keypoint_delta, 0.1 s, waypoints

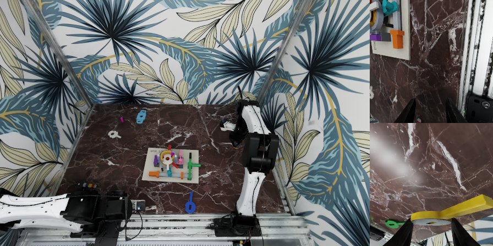R 287 784 489, 5 99 -14, 68 7 73, 51. L -232 765 190, 18 90 41, 3 41 -91, 38. Camera 890, 1 79 62, 100 -1 0

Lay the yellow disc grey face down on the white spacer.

R471484503482503532468502510 L504500500483500522498483523
